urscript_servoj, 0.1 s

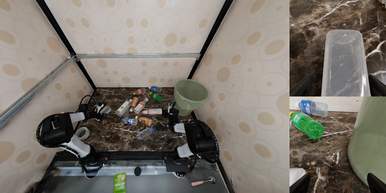R joints 5 90 23 39 12 0, 382 -303 70, 88 -12 -47, -9 -99 9, 95. L joints 22 101 45 -4 34 43, 375 348 33, 60 -38 -71, -53 -85 1, 89. Camera -59 -59 799, 64 -1 -77, -1 -100 1
servoj([0.0929, 1.5666, 0.3962, 0.6799, 0.2036, 0.0016]) # right
rq_move(0) # right
servoj([0.3837, 1.7592, 0.7913, -0.0756, 0.6021, 0.7574]) # left
rq_move(16) # left

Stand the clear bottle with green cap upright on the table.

servoj([0.3743, 1.7522, 0.7696, -0.0552, 0.5902, 0.7522]) # left
rq_move(18) # left
